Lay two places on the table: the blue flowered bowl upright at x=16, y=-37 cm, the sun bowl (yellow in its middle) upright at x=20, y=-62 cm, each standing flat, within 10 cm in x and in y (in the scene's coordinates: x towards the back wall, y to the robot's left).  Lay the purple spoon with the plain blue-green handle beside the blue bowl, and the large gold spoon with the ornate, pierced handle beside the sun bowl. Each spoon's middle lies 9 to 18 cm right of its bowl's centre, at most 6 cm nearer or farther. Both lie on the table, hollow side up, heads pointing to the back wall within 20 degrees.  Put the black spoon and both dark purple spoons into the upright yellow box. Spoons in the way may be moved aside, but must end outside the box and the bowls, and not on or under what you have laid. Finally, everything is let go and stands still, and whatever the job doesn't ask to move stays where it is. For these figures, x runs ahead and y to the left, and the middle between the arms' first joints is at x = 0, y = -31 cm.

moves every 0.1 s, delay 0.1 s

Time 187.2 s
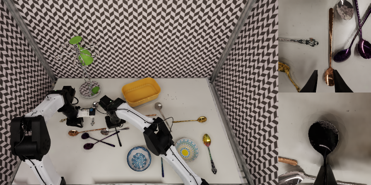C552 R465721361485598509593511535005 L424709353523597495512492401028

L526494474500516488500
R500498500 L522495478500516488500
R500494500500500501496 L520496480501516488500
R500489500501500502496 L517497482500516488500
R500484500 L516497482500516488500
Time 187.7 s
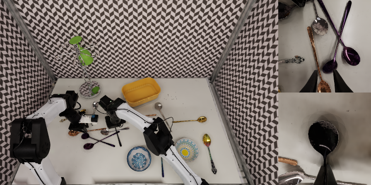C552 R465721361484598509593511535005 L430710347534594489493491401028

R500474500503501504496 L513498485500516487500
R500463501504502505496 L511501485499516487500
R502453504506507507496 L510504484498515488500
R502443508507511509496 L508507485497513490500
R505437515509518511496 L506507486497510492500
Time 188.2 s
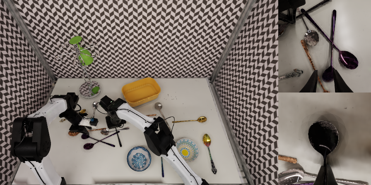C552 R466719360484598510594512532005 L433711346542590485476495403028

R506434523511523514496 L505507486496507493500
R512440529510526514496 L504505487496505495500
R516446534510529513496 L503503488496503496500
R521452539509530513496 L503501489496501497500
R523456539509531512496 L503500489496501498500
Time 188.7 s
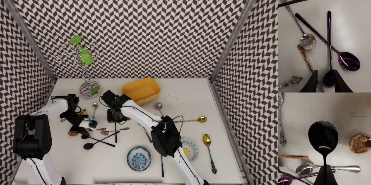C552 R468708367477595521597522507005 L434713345544588482469496405028

R523457538509530513496 L503500489496500498500
R522457538510530513496 L502501489496500498500
R522457539510529514496 L502500490496500499500
R522457540510529514496 L501499494
R523459540510529515496 L501499497
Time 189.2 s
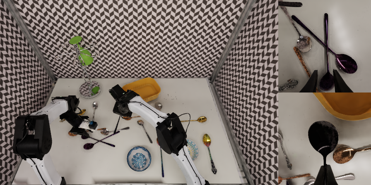C552 R477706379477592533590533472005 L435713343545587479469493405028

R524460540510529515496
R525460539509529515496
R524459540510529516496
R526461540510528516496
R528463539509528516496
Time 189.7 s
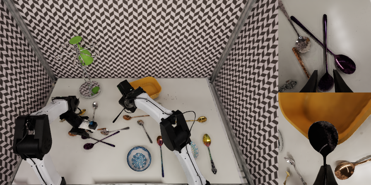C552 R483705390476588542574544449005 L435713342546586479469493405028

R529465539509528516496
R529467538508528516496
R527469536508526515496
R527471535507524514496
R529476538506519511496
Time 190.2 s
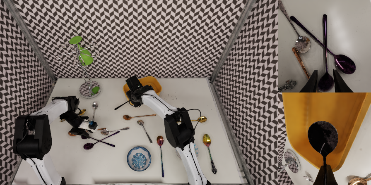C552 R492703401477583551547555431005 L435713342546586479469493405028

R532481542505515508496
R525483538505510505496
R524491535503506503496
R524497531501503500496
R519495526
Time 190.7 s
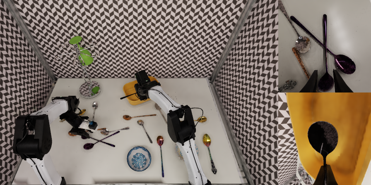C552 R503704415480581555533559426005 L435713342546586479469493405028

R516497521
R516498518500500499496
R512499515500500499496
R511503512500500498496
R511506505498500497496
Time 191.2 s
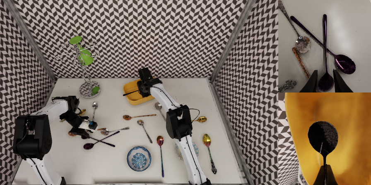C552 R505707421478581555532559426005 L435713342546586479469493405028

R511509503498500496496
R511511502497500495496
R512513501497501494496
R512515500497501494496
R513517498496501494496
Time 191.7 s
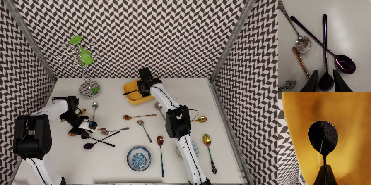C552 R504708422477581554532559426005 L435713342546586479469493405028

R514519498496501493496
R514521498495501493496
R514520498495501493496
R514519498495501493496
R515517496495501493496
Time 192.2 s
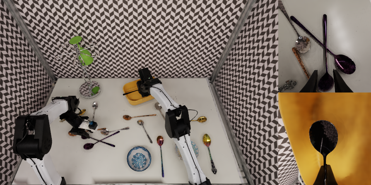C552 R503709423476581554532559426005 L435713342546586479469493405028

R516516496496501493496
R516515495496501493496
R516516495495501493496
R516514495495501493496
R515513496496501493496
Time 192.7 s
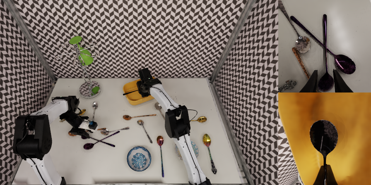C552 R504710423477581554532559426005 L435713342546586479469493405028

R512511496497501494496
R506508497498501495496
R501505497499500497496
R496502498
R490485505504500505496
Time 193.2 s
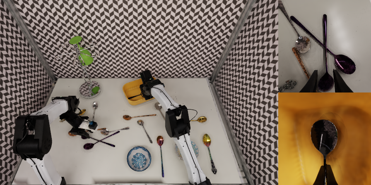C552 R511717420487587548538549421005 L435713342546586479469493405028

R489483507505500507496
R489484507505500507496
R489484506504500507496
R490485505504500506496
R492486504503500504496
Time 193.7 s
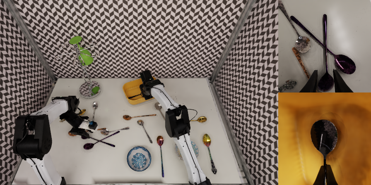C552 R510717421485586549536551422005 L435713342546586479469493405028

R494487503503500503496
R496488502503500502496
R497488502
R498490501
R500490501
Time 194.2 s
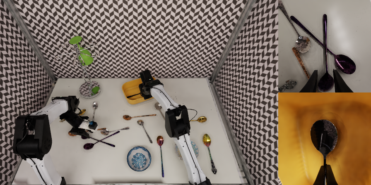C552 R508716421483585550534553422005 L435713342546586479469493405028

R501491501
R502491501
R502493501
R502497501
R502501500
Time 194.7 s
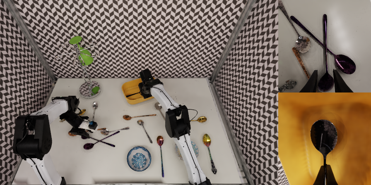C552 R508713422482584552534555423005 L435713342546586479469493405028

R502503500
R502503500
R502503500
R502503500
R502503500
R502502501
R502501501
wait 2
R501501501500500500516 L501503500499499497500
R501501500500499500516 L502507500498498493500
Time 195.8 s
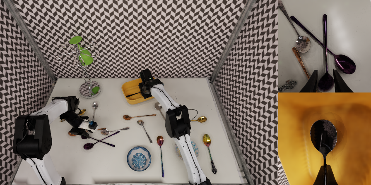C552 R508714421482584551534554423013 L435713342546586479469493405028

R501501500499499500512 L505512499497498491500
L507515499496497489500
R500495499500500500500 L510518498496499491500
R500490498501500501500 L512519497497499493500
R501479496503500501500 L511517497498500495500
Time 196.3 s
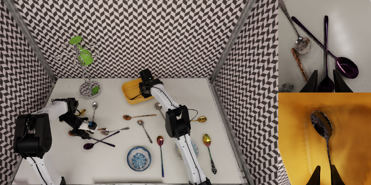C552 R508713422482584552535555424019 L436716342551583479472493404028

R502468494505500502500 L511516498498500496500
R509456493507499502500 L509512499498500496495
R516450493509498501500 L508510499498500496495
R518454492509497500500 L506509498497499497500
R527467489506496498505 L505508498496499497500
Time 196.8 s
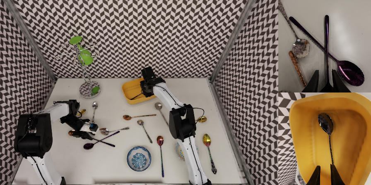C552 R511700417481581556536558427019 L437718342552583480471496404024

R533480485504496497505 L505507498496499497500
R536488481501495496500 L505507498496500497500
R536492479500494495500 L505506498497500497477
R534490480501493495500 L503503499498500498477
R534492479501492495509 L502500501500500499493
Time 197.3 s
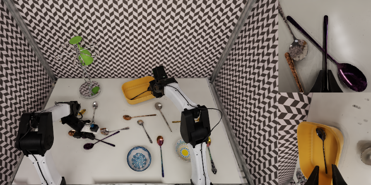C552 R528694408485582555544556429026 L438720341554581478472493404007

R534494478500492494509 L501500500500500500494
R532495480500492495500 L501500500500500500494
R532497479499491494505 L501496500
R532498478499490493505 L500492501501500499494
R526499481498490493505 L500488501502499499494
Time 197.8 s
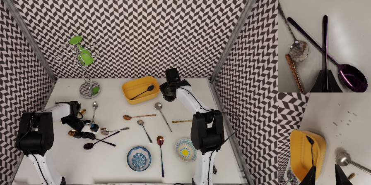C552 R543692400488584553554550433038 L439720341555581478472493404007

R519499484498491494500 L499483501503499499494
R512501487497491494500 L499473501504498499494
R509505486495491495500 L499463501506497499494
R508506486494492495500 L499451502509493500494
R509504487494493495500 L500445504510490500494
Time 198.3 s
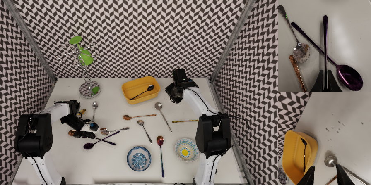C552 R548692398490585551563545437039 L439714341556581482473497404007

R508503488495493496500 L501444505510486500494
R508500489496494496500 L502446506510483500494
R508498491497495498500 L504449511510481500494
R507497491498497499500 L506450515511479499494
R505496493 L509455524512479498494
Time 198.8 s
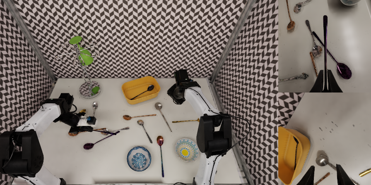C552 R551693395492588547569539439039 L440696344557582503492509401007

R502497494 L512457531513480497494
R500499495 L515462539513480497494
R500501495 L517464545514480497494
R500501495 L520470550514479497494
R500501495 L520475552513477497494
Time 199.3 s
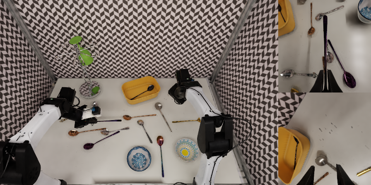C552 R552692395492588547570539440039 L448687353558579519512515402007

R500501496 L519479553512477498494
R500501497 L519481556511476497494
R500501497 L519483558511475497494
R500501498 L517483556511475496494
R500502499 L518481557511475495494
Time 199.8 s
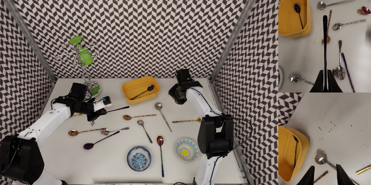C552 R552692394491588546570539440039 L460688366554577534536516408007

R500501500 L519478559512475494494
L519476559513476494494
L520476558514476493494
L520475559514476491494
L519474557514477491494
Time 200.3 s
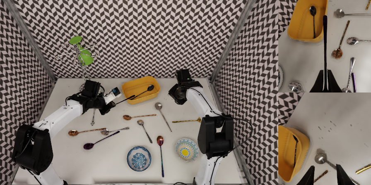C552 R552692394491588546570539440039 L469689379550574546554515417007

L519473557514477490494
L519471556515477490494
L522471557514479490494
L523473557513480490494
L521473553512482490494
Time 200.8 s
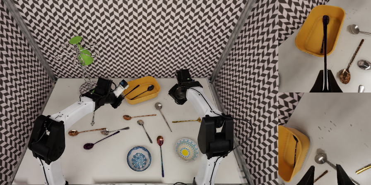C552 R552692394491588546570539440039 L480690393545569557570512430007

L520477551511485492494
L520478551509488494494
L519479548509490496494
L516488544507491498494
L514498540504493501494
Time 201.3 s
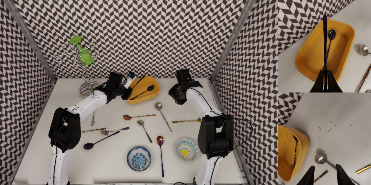C552 R552692394491588546570539440039 L491692409545565562577508436007

L513502538504493501494
L510511534503494502494
L506517527503494503494
L503510523504495502494
L499506519504495502494
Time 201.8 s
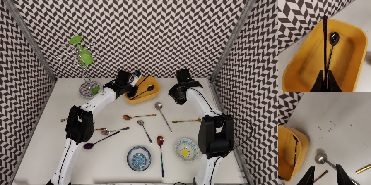C552 R552692394491588546570539440039 L497703417542569559577507437007

L497501517505495502494
L497496517506495501494
L497495517506495501494
L497495517506495501494
L497494517507495501494
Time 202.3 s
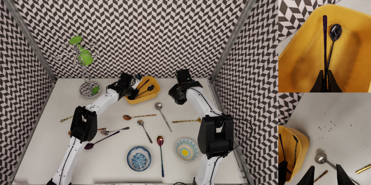C552 R552692394491588546570539440039 L497711417540573555577506436007

L497493517507495501494
L497492517507495501494
L497490517507496501494
L497490516507496501494
L497490516507496501494
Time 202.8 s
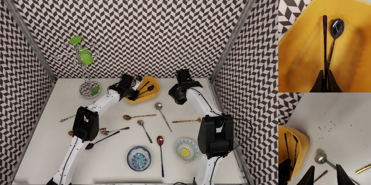C552 R552692394491588546570539440039 L497714417539575554577505436007

L497490517508496501494
L497488517508496500494
L497486517508496500494
L497485517509495500494
L496484516509495500494
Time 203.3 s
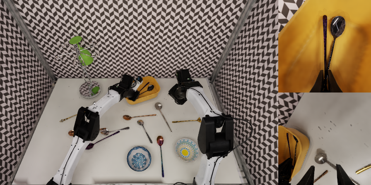C552 R552692394491588546570539440039 L497716417539575553577505436007

L496484516509495500494
L497484516508496500494
L497485514508496500494
L498486512506497499494
L499490508505498499494
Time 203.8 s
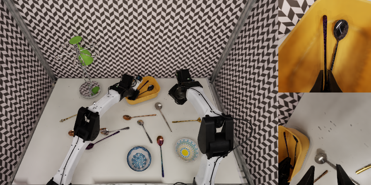C552 R552692394491588546570539440039 L496714420537572558579509439007

L500492505
L500494503
L499496501
L499496500
L500497500
L500497499
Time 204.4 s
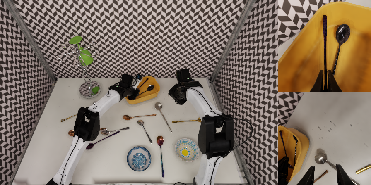C552 R552692394491588546570539440039 L497713422537571560579510440007

L500497499
L500498499
L500498499
L500498499
L500498499
L500498499
hold
L500498499
L500498499
L500497500
L500496500
L500495501
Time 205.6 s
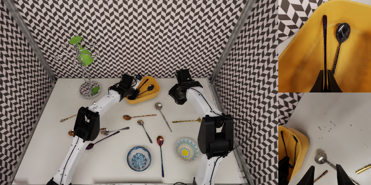C552 R552692394491588546570539440039 L496714421537571560579510440007

L500495501
L500495501500500500514
L500495500500500500514
L501495500500500500512
L500496500
L500497500
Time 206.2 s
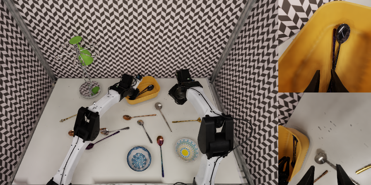C552 R552692394491588546570539440039 L497712421537571560579510440020

hold
L499498498
L498496497501500500500
L498492496
L497490495502500499500
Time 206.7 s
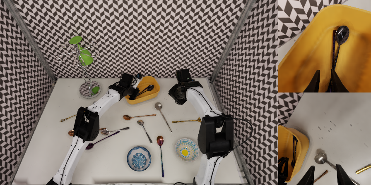C552 R552692394491588546570539440039 L496709421537571560579510440020

L498485496504500498500
L497484496505500497500
L494481492506500496500
L491477489508501496500
L486483481506502497500
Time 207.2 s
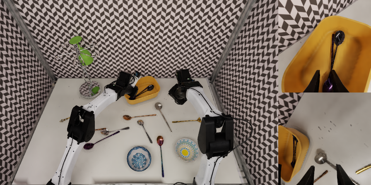C552 R552692394491588546570539440039 L493700416539567564579511440020

L483488476504502498500
L480497472502503499500
L478504470500504500500
L478508469499505501500
L478510468499506501500
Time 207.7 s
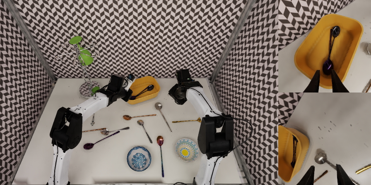C552 R552692394491588546570539440039 L485696404540566564579511440020

L479509467499506501500
L479509466499507500500
L480508466499507500500
L479509466499507500500
L480509466499507500505
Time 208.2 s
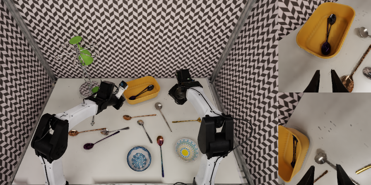C552 R552692394491588546570539440039 L475695390542568560576510436020

L480510465499507500505
L480511465499507500500
L480512464499507501500
L480512464499507501500
L480512463498507500500
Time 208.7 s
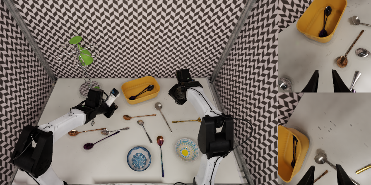C552 R552692394491588546570539440039 L465694375544568558573510432025

L480513463498508500500
L480514462497508500500
L480516460496508501505
L480518457494508501505
L480521455493508501500
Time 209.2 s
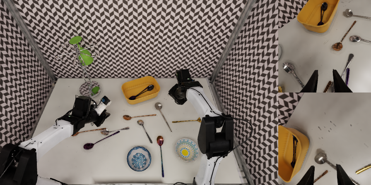C552 R552692394491588546570539440039 L456693363547567558570511430029

L480523454492509501500
L481525454491509501500
L481526453491509501500
L482528454491509501500
L483530454491509501500
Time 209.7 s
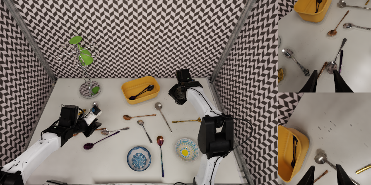C552 R552692394491588546570539440039 L445695348549569554567510426029

L486531460491509501500
L488532465491509501500
L491532470491510501500
L494532473491510501500
L498530475491510500500
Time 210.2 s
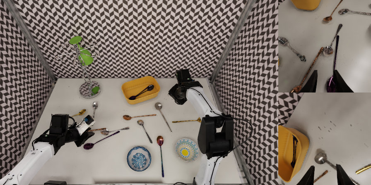C552 R552692394491588546570539440039 L439700340549572549563510423029

L500530477491510499500
L502529479491509499500
L502530481490509498500
L504529482490508498500
L503528483490508498500
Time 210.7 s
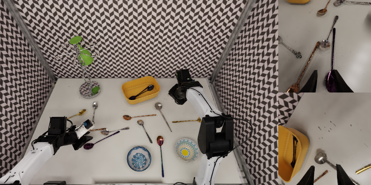C552 R552692394491588546570539440039 L438705338551575543557509418029

L504526483490507497500
L504525484490507497500
L505524484491506497500
L506524485491505497500
L505520485492504497500
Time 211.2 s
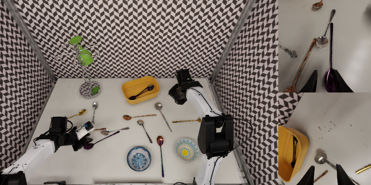C552 R552692394491588546570539440039 L437708337552576539553507416029

L505519486492504497500
L505517486493503497500
L505517486493503496500
L505517486493503496500
L505516487493503496500
